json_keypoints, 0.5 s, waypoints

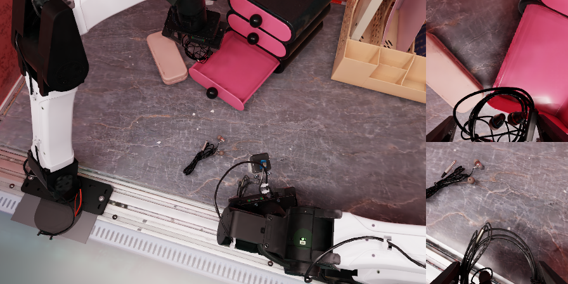R 83 -111 69, 54 26 -80, 45 -90 1, 76. L 388 107 123, 18 -1 -98, -3 -100 0, 81. Camera -89 -65 704, 39 11 -92, 27 -96 0
{"right": {"points": [17.5, -142.0, 164.3, 61.5, -68.0, 68.1, 104.0, -153.6, 69.2]}, "left": {"points": [366.0, 107.6, 241.3, 386.7, 56.7, 123.4, 389.7, 157.2, 123.4]}}

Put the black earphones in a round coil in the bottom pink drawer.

{"right": {"points": [17.4, -142.0, 164.4, 65.9, -76.7, 68.3, 99.7, -144.7, 69.1]}, "left": {"points": [363.7, 39.6, 231.5, 384.7, -0.9, 113.4, 388.7, 79.2, 113.9]}}
